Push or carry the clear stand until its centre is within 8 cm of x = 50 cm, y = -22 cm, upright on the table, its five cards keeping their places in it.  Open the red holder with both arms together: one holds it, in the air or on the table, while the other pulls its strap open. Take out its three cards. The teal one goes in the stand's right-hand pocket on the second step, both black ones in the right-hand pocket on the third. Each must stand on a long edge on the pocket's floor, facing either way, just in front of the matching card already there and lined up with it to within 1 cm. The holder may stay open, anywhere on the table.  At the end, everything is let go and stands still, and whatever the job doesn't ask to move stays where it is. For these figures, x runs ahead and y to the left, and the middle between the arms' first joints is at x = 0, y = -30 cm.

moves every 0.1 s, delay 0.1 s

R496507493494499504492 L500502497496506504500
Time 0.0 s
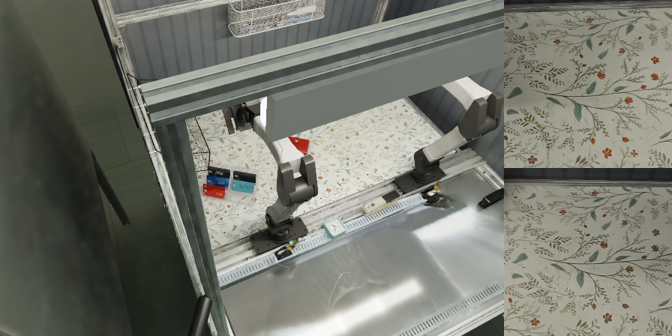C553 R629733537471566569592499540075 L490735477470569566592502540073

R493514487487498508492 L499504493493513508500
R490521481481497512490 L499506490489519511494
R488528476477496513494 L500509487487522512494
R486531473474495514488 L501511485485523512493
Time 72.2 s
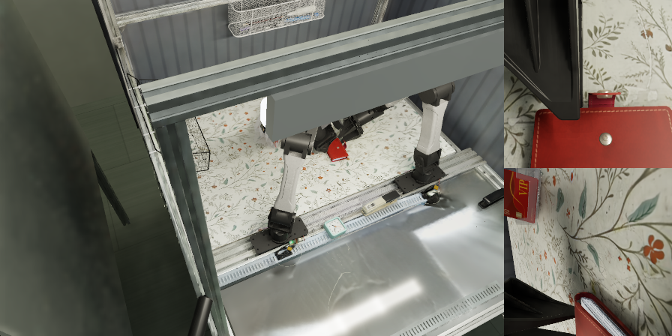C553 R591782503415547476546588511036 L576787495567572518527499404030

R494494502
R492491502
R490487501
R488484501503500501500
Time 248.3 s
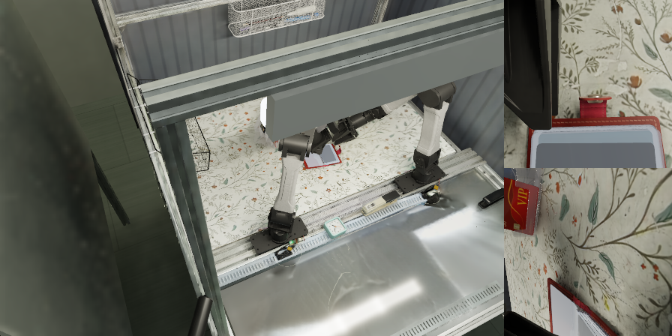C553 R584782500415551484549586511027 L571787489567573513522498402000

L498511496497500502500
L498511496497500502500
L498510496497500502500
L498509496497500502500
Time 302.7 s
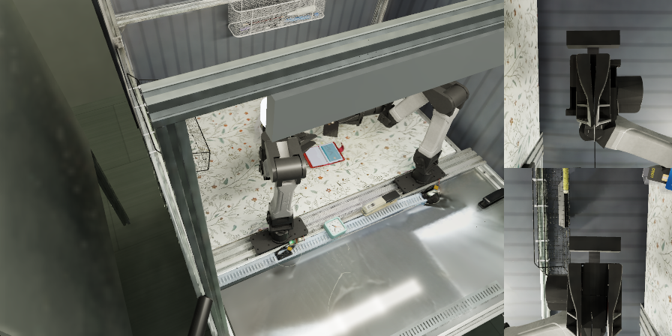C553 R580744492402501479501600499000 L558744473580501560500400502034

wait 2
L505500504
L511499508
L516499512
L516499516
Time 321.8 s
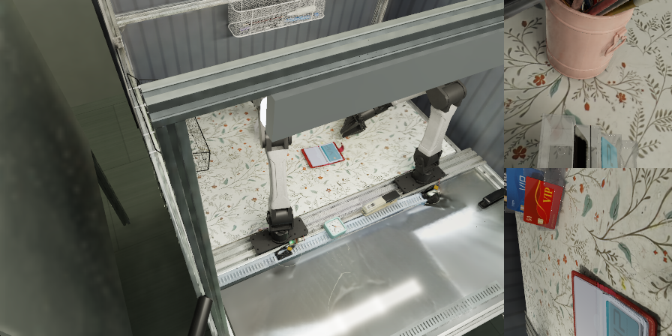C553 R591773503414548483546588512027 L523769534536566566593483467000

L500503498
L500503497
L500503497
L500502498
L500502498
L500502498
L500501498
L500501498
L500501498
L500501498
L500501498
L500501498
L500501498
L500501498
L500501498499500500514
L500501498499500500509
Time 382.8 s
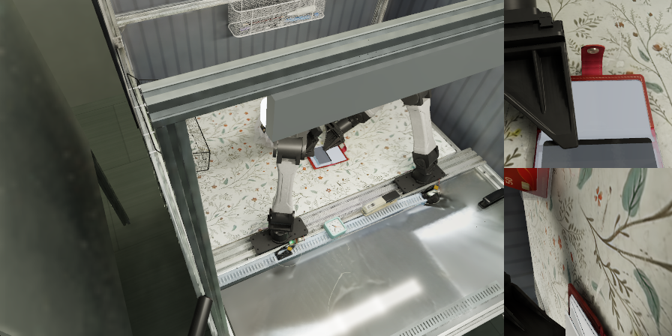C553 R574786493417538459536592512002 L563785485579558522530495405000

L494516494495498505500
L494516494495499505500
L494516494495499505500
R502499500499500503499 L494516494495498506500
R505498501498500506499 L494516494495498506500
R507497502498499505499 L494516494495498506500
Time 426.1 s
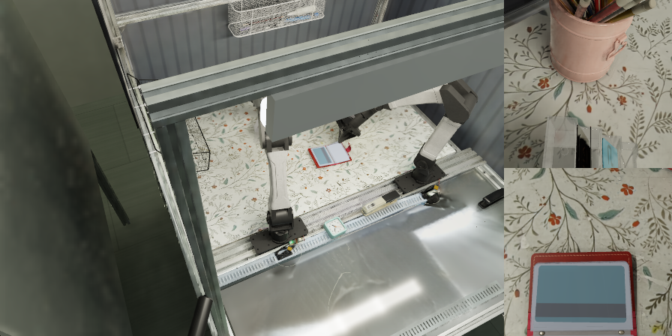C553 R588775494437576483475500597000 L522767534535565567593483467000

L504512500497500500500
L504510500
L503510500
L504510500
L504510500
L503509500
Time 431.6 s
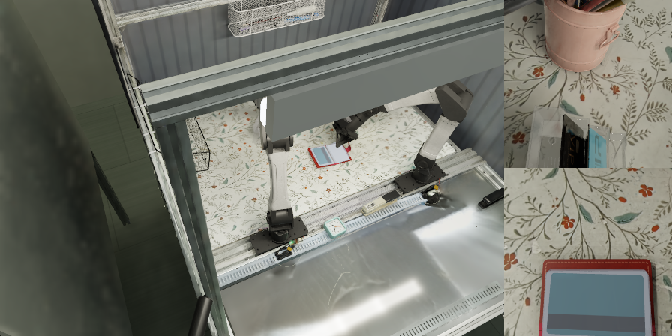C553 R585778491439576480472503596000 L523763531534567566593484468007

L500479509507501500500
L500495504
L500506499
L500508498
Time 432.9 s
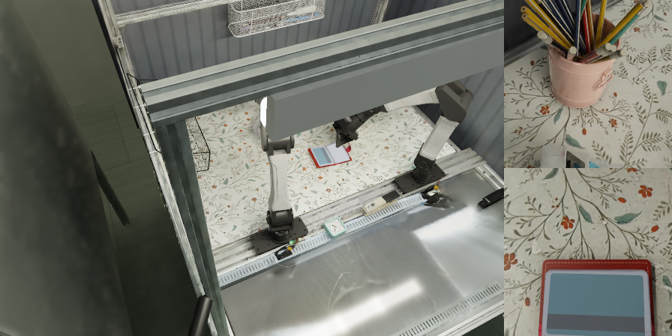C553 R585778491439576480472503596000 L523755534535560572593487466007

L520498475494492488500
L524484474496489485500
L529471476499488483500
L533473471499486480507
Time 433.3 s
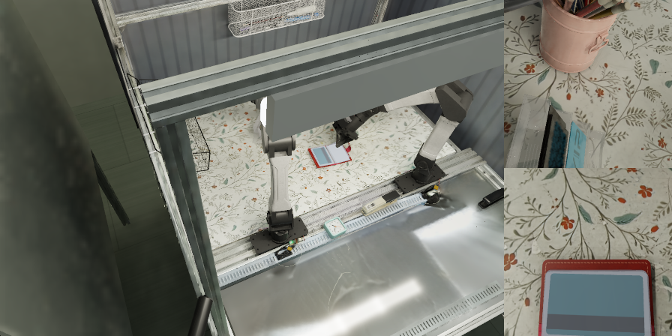C553 R585778491439576480472503596000 L527760525536565567593472477007

L534477471498485478507
L533483472497484477508
L532486473497483476500
R492502499501500501500 L532486473497483476507
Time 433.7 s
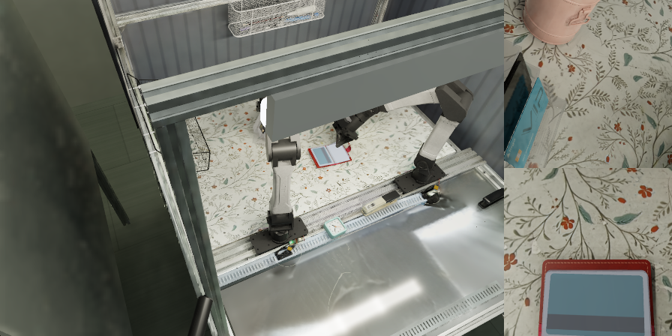C553 R585778491439576480472503596000 L536759513538563568588453494016

R485504499501501502500 L532484474497483476500
R478506501502502503500 L531483477498483476507
R474510501502502504500 L530485478498483476504
R477515502503503504500 L528491479498482476506
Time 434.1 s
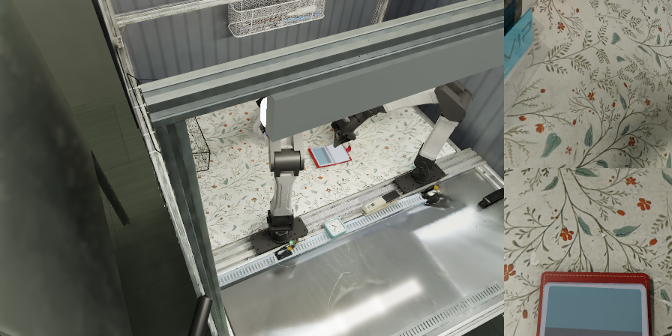C553 R582777490436575480471501596000 L545760502541561568575435513023

R481519503503503504500 L526496481497482477500
R489516503502504502500 L524502484497481477506
R497517501501503500500 L522505488497481477500
R503517499500503498500 L520509491498481476505
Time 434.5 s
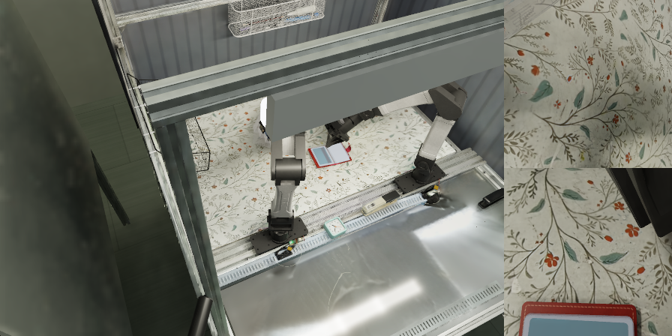C553 R575778491432571483471495596000 L553765492543559568556423531028

R505517498499502497500 L518510494499481477500
R506517497499502496500 L512500501502485483500
R506516497498502496500 L510499506504488486500
R506515497498502496500 L508501509505490489500
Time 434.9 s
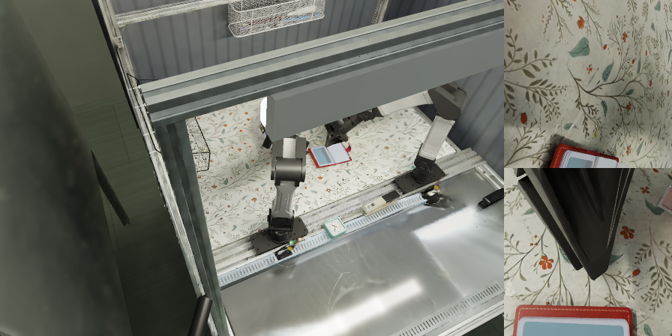C553 R575780491431571484472495596000 L559773487543556570534417545031

R504510498499501497500 L508507505504492491500
R502504500 L508508502503494493500
L506503504504495495500
L505499506506496497500
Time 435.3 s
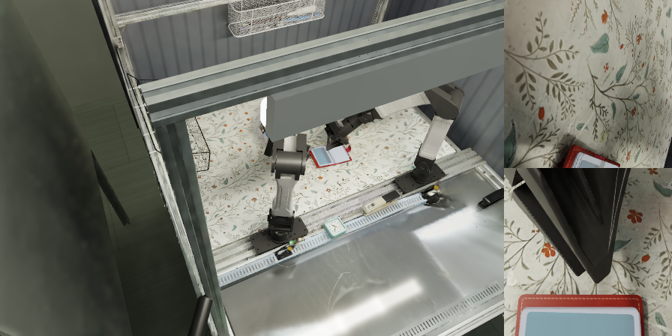C553 R576782491433573484473497596000 L560778486543555571526416548031

L504499506506497498500
L504501504505498499500
L504502503504498499500
L504502502504498500500
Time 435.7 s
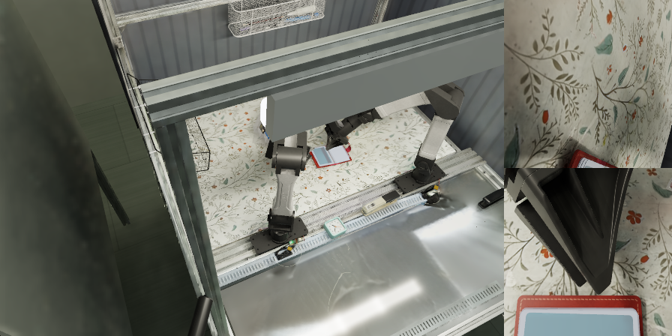C553 R576782491433572484473496596000 L561780487543553573524415547031

L504502502504499500500
L503500502504499500500
L502497502504499499500
L501495502503499499500
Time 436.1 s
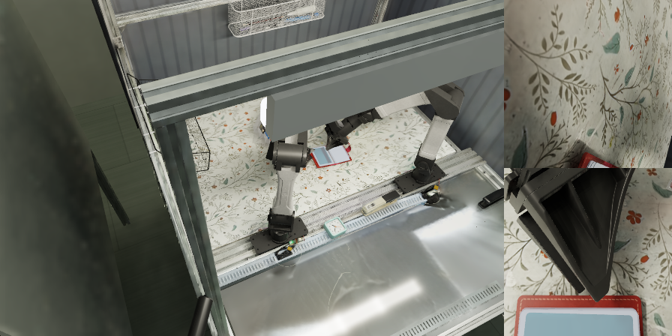C553 R576782491433572484473496596000 L562782487543552574524415547031

L501495501503499499500
L501496501
L502496501
L501497501
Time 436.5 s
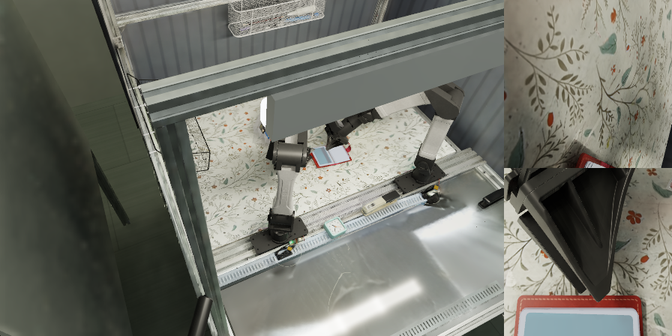C553 R576782491433572484473496596000 L562781487543551575523414545031

L501498500
hold
hold
hold
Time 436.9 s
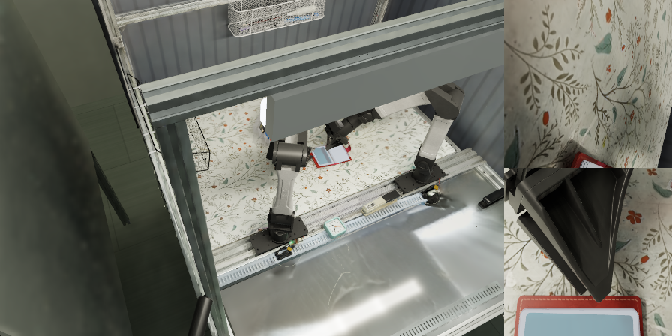C553 R576782491433572484473496596000 L562781487543550575523413545031

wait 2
R499500498
R499500497
R500505497499500498500
R502510496498500497500
R502510497498500497500
R503513496498500496500
R502513496498500496500
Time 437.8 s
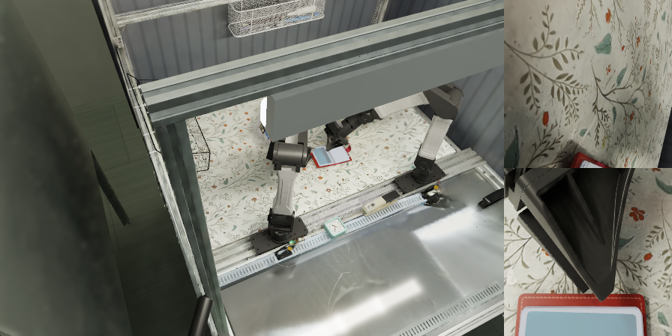C553 R576784490434573483473498596000 L562781487543550575523413545031

R502513496498500496500
R503513495498500496500
R503512496498500496500
R503512495498499496500
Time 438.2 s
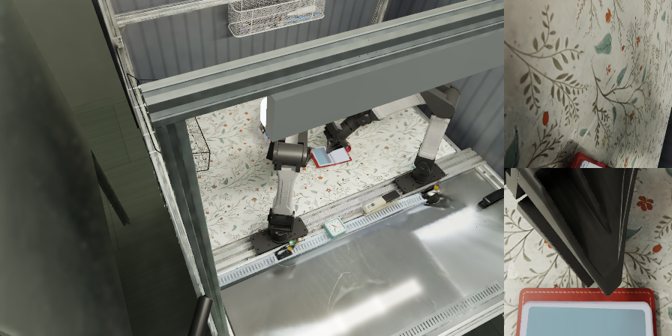C553 R577786490436575482473500596000 L562781487543550575523413545031

R502510496498500497500
R502508497498500497500
R501507497
R501506497
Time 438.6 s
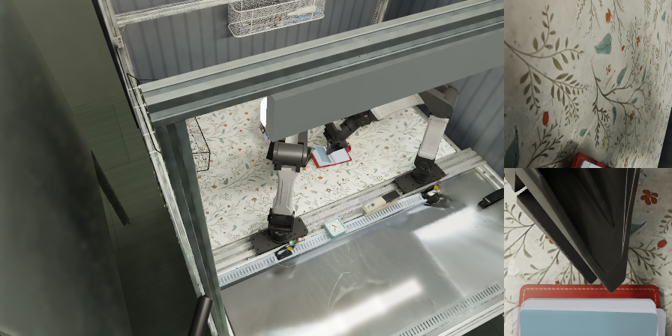C553 R577788489437575481473501596000 L562781487543550575523413545031

R501506497
R501506497
R501505497
R501505497
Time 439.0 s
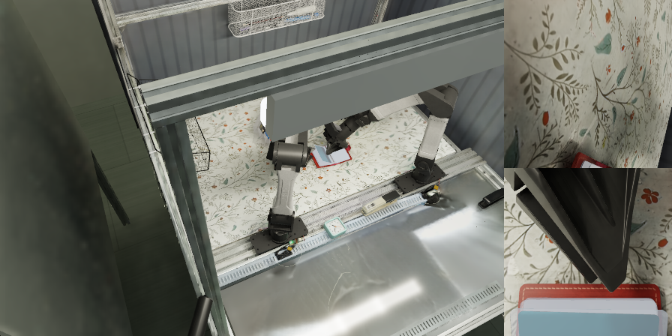C553 R577788489437575481472501596000 L562781487543550575523413545031

R501504498
R501504498
R501504497
R501504497
R501504497
R501504498
R501504497
R501504498
R501504498
R501504498 L505500498500501500500
R501504498 L510500496500503500500
R501504498 L514500494500504500500
R501504497 L514500494500504500500
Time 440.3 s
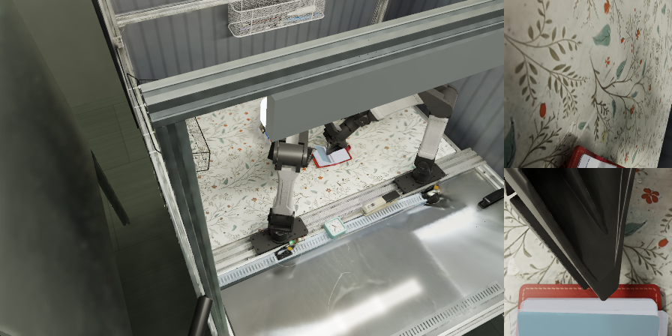C553 R577788489437576481472501596000 L565781486545550574524413544031

R501504498 L513500494500504500500
R501504498 L513500494500504500500
R501504498 L508500497
R501504497 L504500499
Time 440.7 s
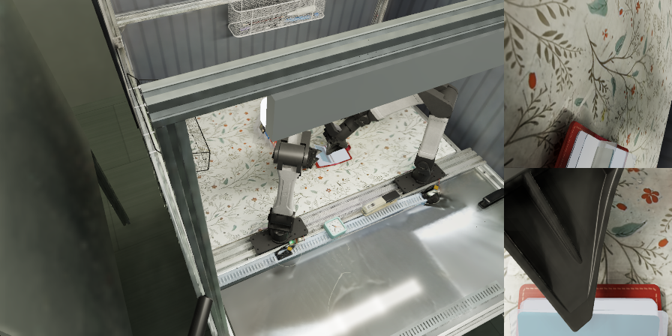C553 R577788489437576481472501596000 L569781484548550572526413543031

R499497498500500501500
R498490499502500503500
R496484500503500504500
R494477501504500506500
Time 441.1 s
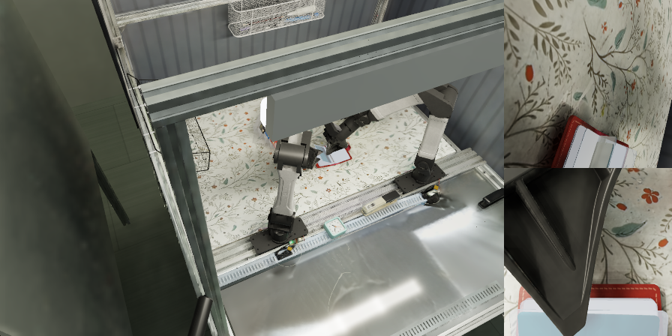C553 R577788489437576481472501596000 L570781484549550572526413542031

R493471502504500508500
R492466505505500510500
R493470506504501509500 L504495504500495500500
R495477505503501507500 L508490507500490500500
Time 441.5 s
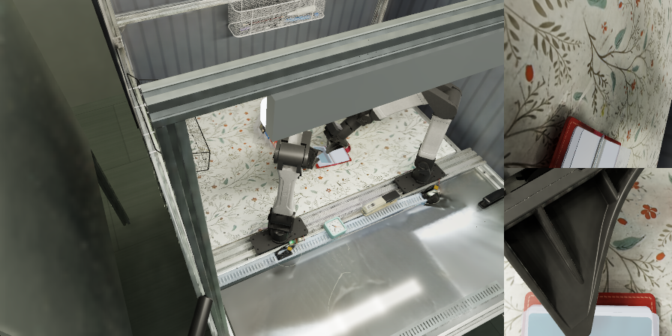C553 R576784489435574482471498596000 L570781484548550572526413543031

R510479509501501502500 L515486509500491500500
R523475514499502499500 L517484511500492500500
R521475513 L509489513500494500500
R525473517 L510492513500495500500
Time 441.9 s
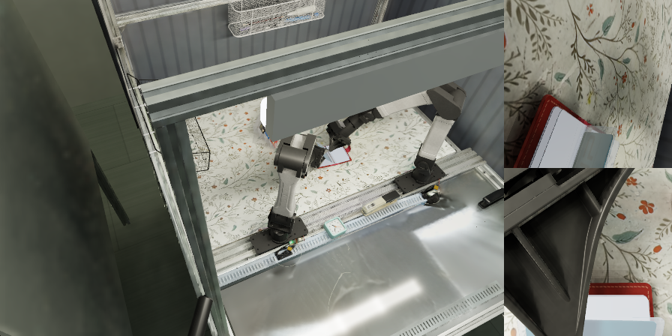C553 R580782490436575482473500596000 L576777484546550574525413543031

R527474517501499502500 L512494512500496500500
R529475516501498503500 L516495511500497500500
R534477518501498503500 L519497511
R535479517502497504500 L518503511
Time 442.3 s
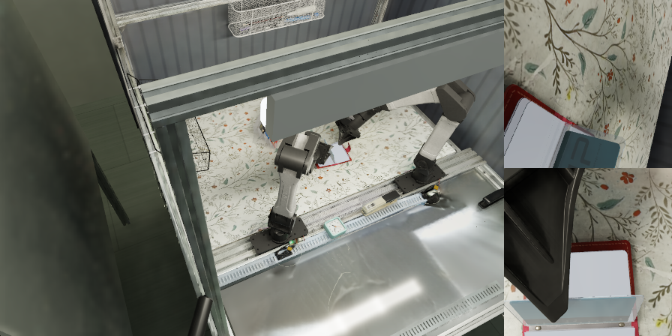C553 R590778495438576483476502597000 L580775486544549575524413542031

R536480517502496504500 L517509511498497500500
R524483511503496504500 L520514511497497500500
R511485504503495504500 L522516513498497500500
R501486500503495505500 L511508509500506499500
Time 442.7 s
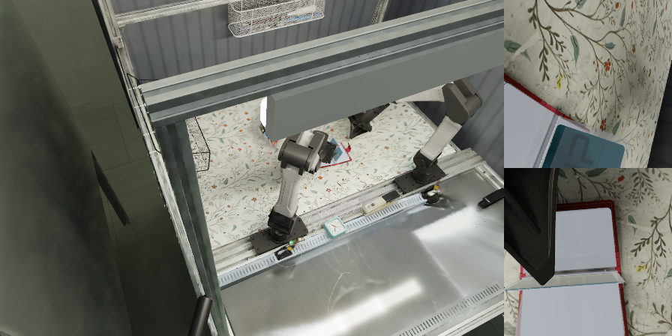C553 R601776500439577482477504597000 L587778488544551574525414545031

R496485501504496506500 L498499506502514497500
R495485503504498506500 L488492503504521495492
R495485505504499506500 L487490501505526494492
R490494506504499504500 L494493495505531493491
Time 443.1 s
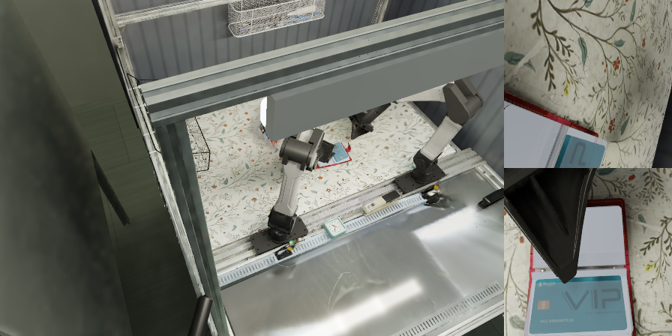C553 R601775500438576481474503597000 L584778490551551569527414543023

R485506506503499502500 L498497491505534493500
R482516507503500499500 L499504487504534494494
R481520508 L498508486503531495500
R485519509502502498500 L499509486501527496500
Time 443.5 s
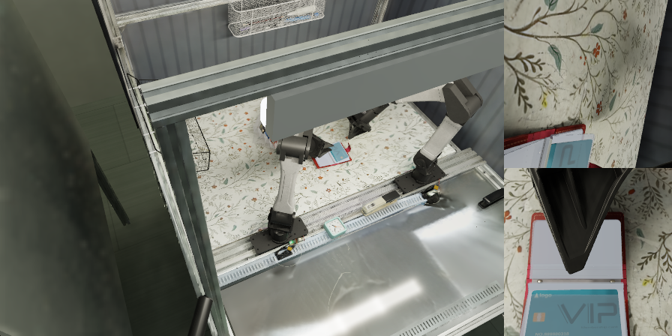C553 R598776499437575480471501596000 L581777490571544555531410532017

R490512510502504498500 L498510486501525496500
R494507509503504499500 L496510488501524496500
R497504508502503499500 L494511489501522496500
R498504507502503499500 L495509490500516497500
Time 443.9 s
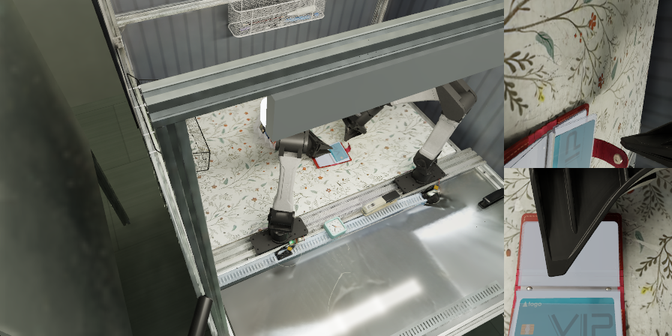C553 R595779500437575481471500596000 L580779488584540537534408522017

R499504506501503498500 L495509490500515497493
R499505506501503498500 L495509491500516497493
R499504505501502498500 L493510494500517497500
R499503503 L492511494500515497500
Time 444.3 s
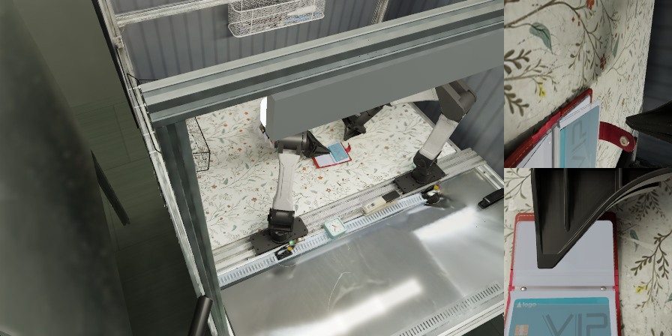C553 R595780501438576482473500596000 L579780487589538525535408515009

R499500502 L494509492499511497500
R499499501 L496508491498507497500
L498507493498505498500
L498505497498503498500
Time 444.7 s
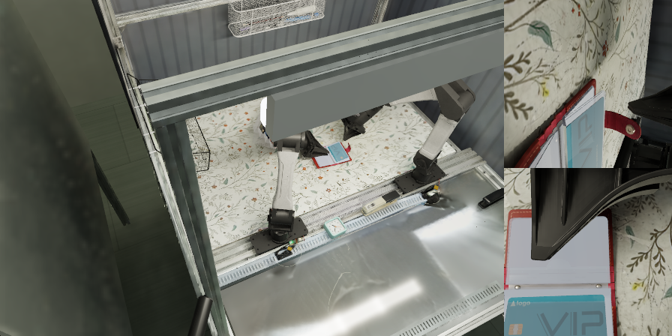C553 R595780502438577483473499596000 L578781485591537518535407513009

L498505500
L498505501
L498504501
L498502501
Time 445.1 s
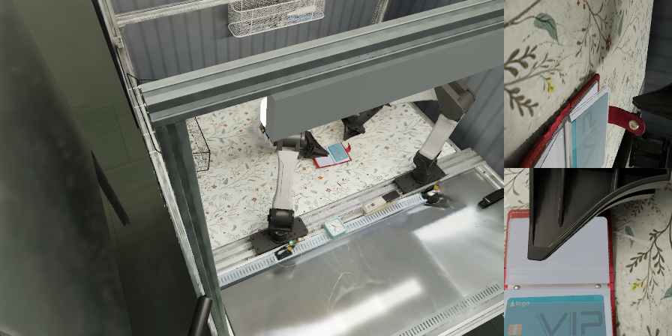C553 R595780502438577483473499596000 L577782484592536516534407514009

hold
hold
hold
hold
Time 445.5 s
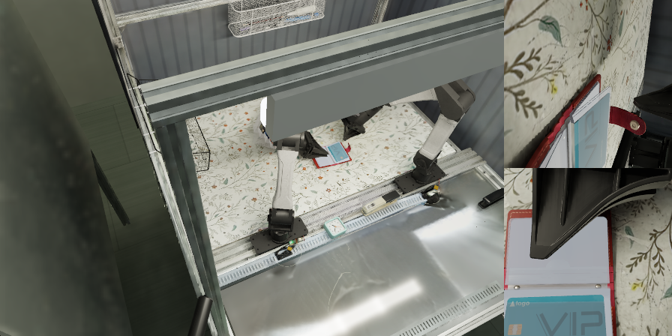C553 R595780502438577483473499596000 L577782485592535516533407513009

hold
R498503500501499501500 L500505499
R496505500502497502500 L500508498498500501500
R494508501503496503500 L500511497497500501500
R494511500503495504500 L500512497497500501500
R497510499502496503500 L500511497497500501500
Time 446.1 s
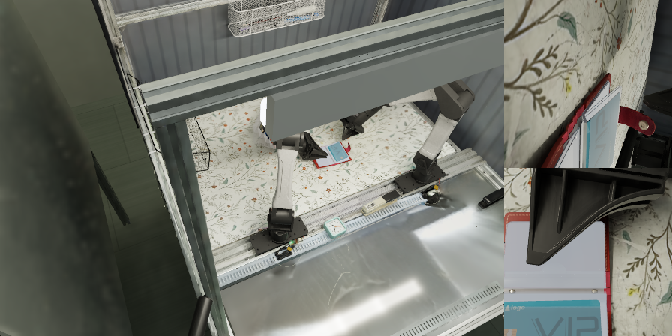C553 R593781503437576484472496596000 L577784484592535515533407515009

R500509497501496502500 L500514496496499501500
R502507495500497501500 L500515496496499502500
R503509493498498500500 L500515496496498503500
R505512492497498499500 L500515496496498504500
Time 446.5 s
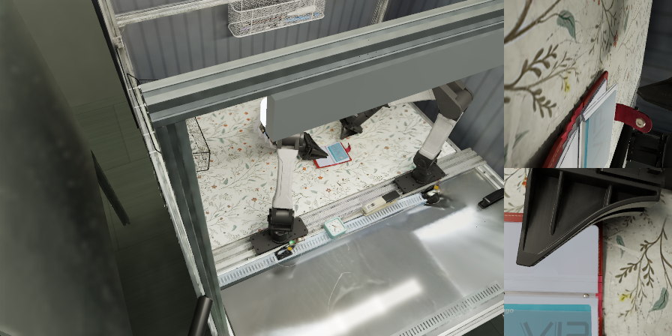C553 R592781504436575485470493595000 L577783484594533513531406515009

R505514491496498498500 L500516496496498505500
R506515491496498498500 L500516497496498505500
R506512491497498498500 L500516497496498505500
R505509492498498499500 L499515497496498505500
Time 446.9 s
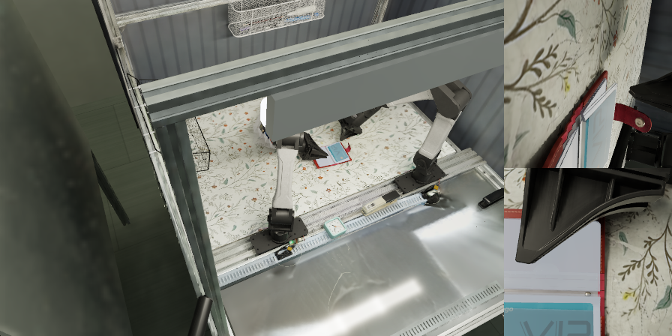C553 R592783504437576484470495595000 L577783484594532513530406515009

R505508492 L499514497497498504500
R505508493 L499514497497498504500
R505507493 L499514497497498504500
R505507493 L499514497497498504500
R504506493 L499514497497498505500
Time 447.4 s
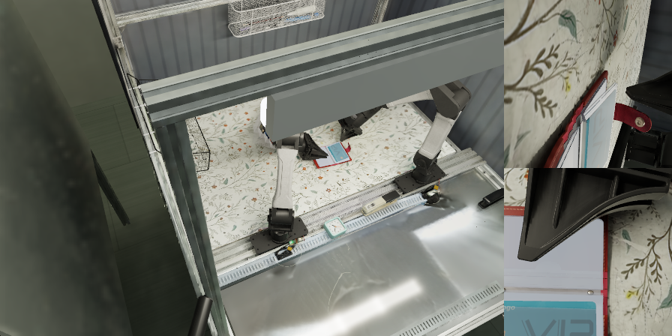C553 R593784503437576483469496595000 L577783484594532513530406516008

R502503496 L499514497497498505500
L499514497497498505500
L499514497497498505500
L499514497497498505500
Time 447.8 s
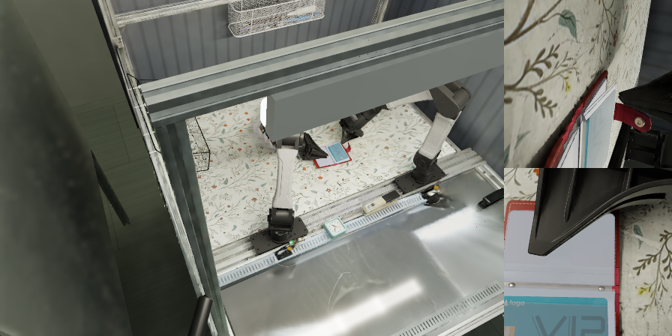C553 R594785502438576482468497595000 L577783484594532513530406516008

L499514497497498505500
L499514497497498505500
R500503499499500499500 L499514497497498505500
R500505498 L499514497497498505500
R501507497498500498500 L499514497497498505500
R501508496498500498500 L499514497497498505500
R501506497 L499514497497498505500
